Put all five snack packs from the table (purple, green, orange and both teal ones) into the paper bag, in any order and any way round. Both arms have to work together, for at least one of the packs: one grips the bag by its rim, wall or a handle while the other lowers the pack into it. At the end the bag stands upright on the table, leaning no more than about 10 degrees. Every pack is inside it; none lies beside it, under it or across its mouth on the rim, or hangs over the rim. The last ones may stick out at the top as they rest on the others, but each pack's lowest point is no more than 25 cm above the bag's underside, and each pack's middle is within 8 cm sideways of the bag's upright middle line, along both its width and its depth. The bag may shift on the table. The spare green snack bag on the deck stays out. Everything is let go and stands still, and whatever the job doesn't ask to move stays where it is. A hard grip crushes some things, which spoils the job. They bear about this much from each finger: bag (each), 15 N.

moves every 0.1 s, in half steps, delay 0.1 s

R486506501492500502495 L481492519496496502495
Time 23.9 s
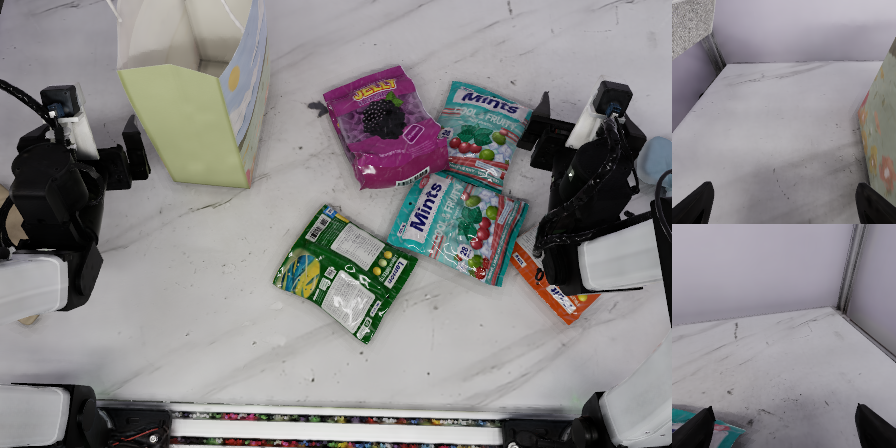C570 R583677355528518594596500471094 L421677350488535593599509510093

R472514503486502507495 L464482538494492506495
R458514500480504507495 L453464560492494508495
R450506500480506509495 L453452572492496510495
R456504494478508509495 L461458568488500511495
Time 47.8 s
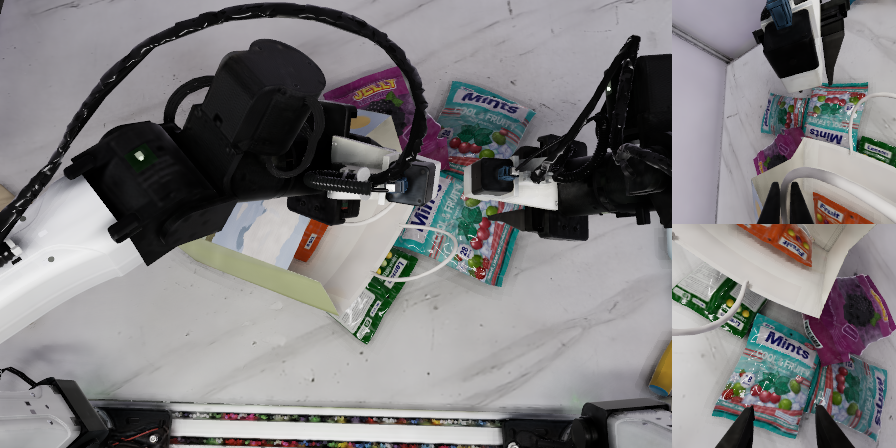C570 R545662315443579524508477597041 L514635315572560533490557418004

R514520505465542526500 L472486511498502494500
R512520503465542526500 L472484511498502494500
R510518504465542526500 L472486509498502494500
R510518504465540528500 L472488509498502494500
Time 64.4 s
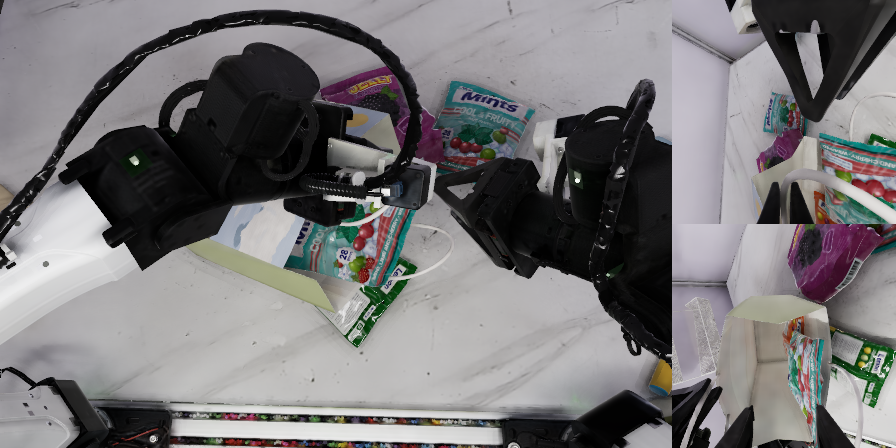C570 R529643309442561555552579466041 L512635316573559535491559419004

R503498532516522509500 L443452531479504473500
R495510520510516510500 L447452524477510469500
R493516512508514508500 L449450522476512467500
R490520508506510508500 L449452522476512467500
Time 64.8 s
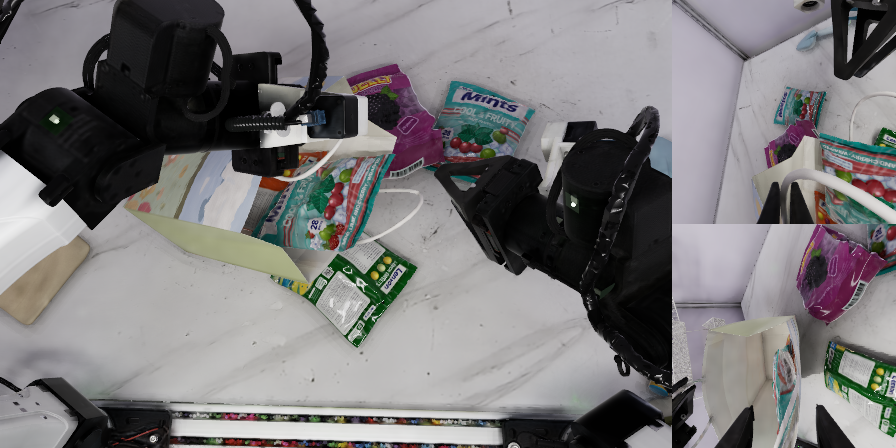C570 R530644312446554564545583468041 L500628325578553534501553415004

R486528503504508506500 L447454522476512465500
R484534499500506506500 L447456522476512465500
R480538495500504506500 L451456524476514463500
R477550487496500504500 L457462524476516463500
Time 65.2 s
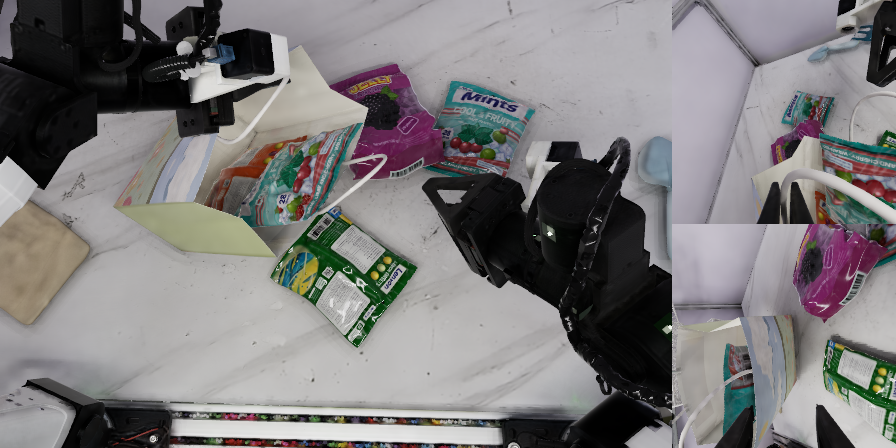C570 R527650310445553565543584467041 L488623332584544532510545411004

R475558479496498504500 L461470524476516465500
R475562475494498504500 L463478520474516465500
R477564471494496504500 L478480509479516471500
R479562469494496504500 L494480500483516477500
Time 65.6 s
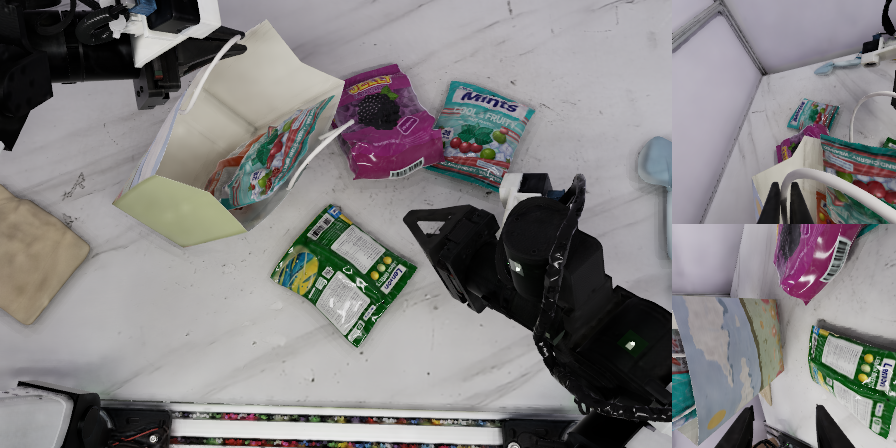C570 R523661305443555560544583465041 L479620338589535529515538409004

R478560467494496502500 L504482494487514481500
R482558465494496502500 L506484494487512485500
R487552469494498502500 L504488498487510487500
R493548474494498500500 L506490498489508488500
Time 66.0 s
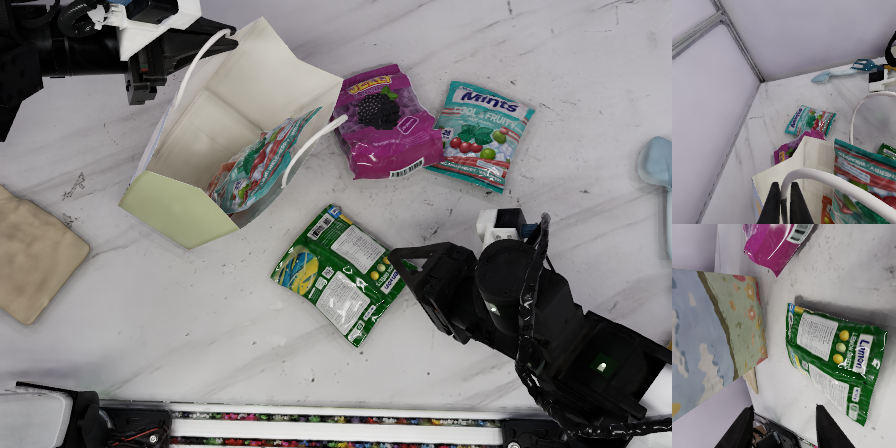C570 R519672297439558554545581464041 L478619338591532526514536408004

R495538480 L506490500489508488500
R496524490498500500500 L506492500487508489500
R498522492 L506492500489508488500
R500522494496502498500 L504492498490508490500
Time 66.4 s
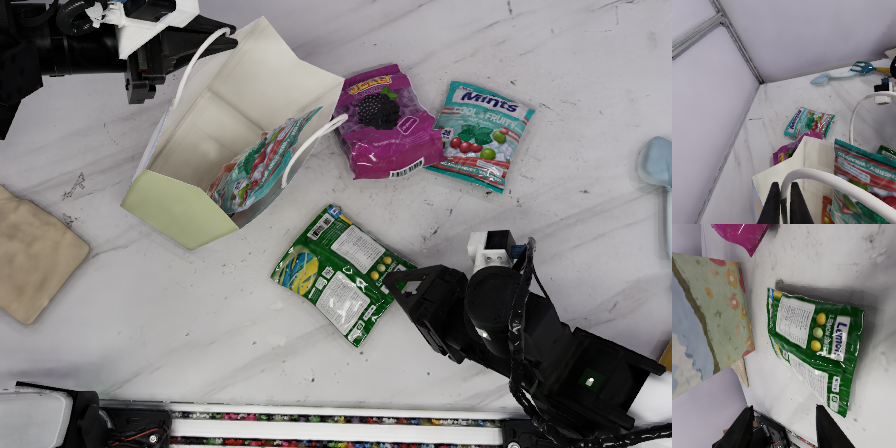C570 R518678293438559552546581463041 L478619338592531525514534407004

R502526490 L504492498494506492500
R504526490496500496500 L502492496496504496500
R504526490 L502498496
R504524492498500496500
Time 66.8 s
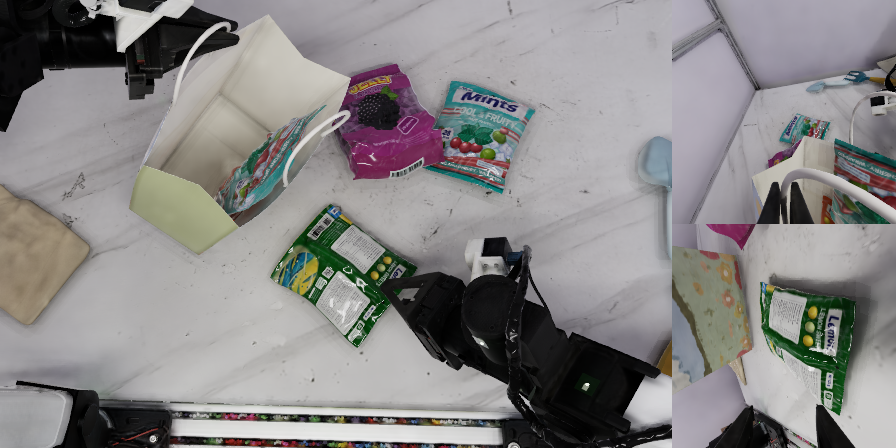C570 R518680291437559550546580462041 L479617338594528521512531406004

R502522492 L500506500
R502518494498500496500 L500506500
R504514498 L498506500
R504512500 L500504498
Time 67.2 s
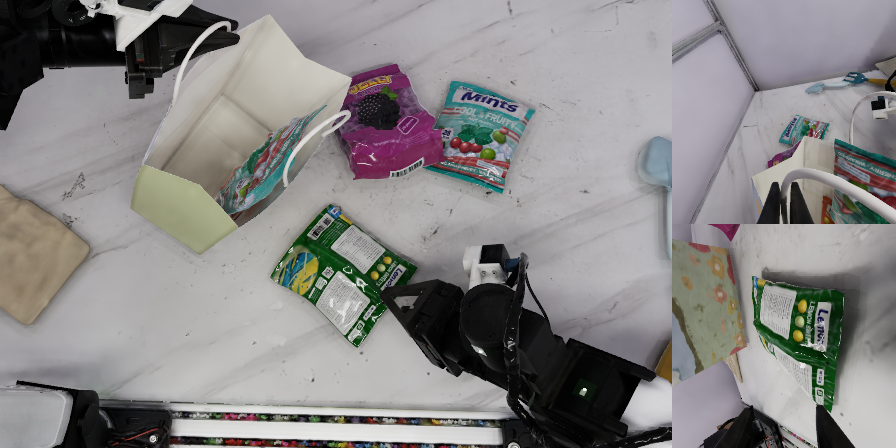C570 R518682290437560549547580462041 L479617338594528521512531406004

R504512500
R504512500
R504512500
R504512500
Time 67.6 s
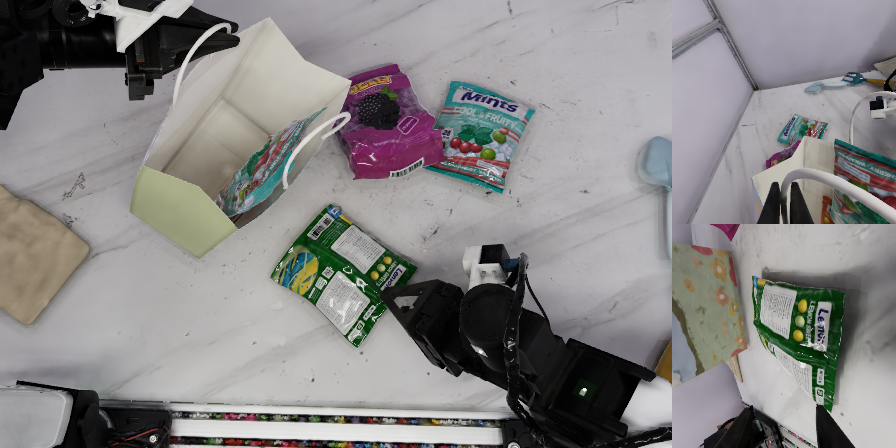C570 R518682290437560549547580462041 L479618337594528520512530405004

R504510500
R504506502
R502504502
hold
hold
